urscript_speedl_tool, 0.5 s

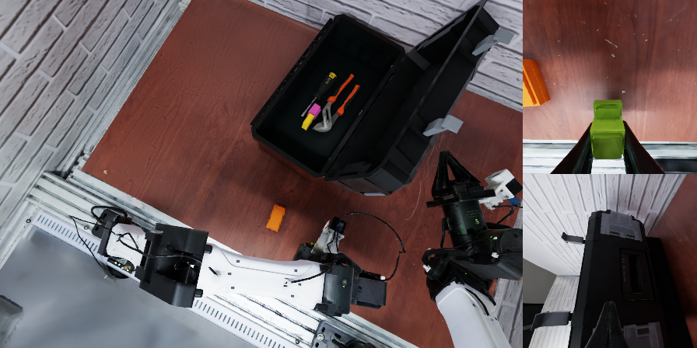R 351 527 152, -13 2 99, 0 100 -2, 0. L 115 709 -48, 4 99 16, 88 4 -46, 31. Camera 754, -1 97 22, 100 1 0

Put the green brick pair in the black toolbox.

speedl(in_tool([0.000, 0.000, 0.000, 0.00, 0.00, 0.00]), a=5) # right
rq_move(255) # right
speedl(in_tool([0.001, 0.001, -0.002, 0.00, 0.00, 0.00]), a=5) # left
rq_move(255) # left
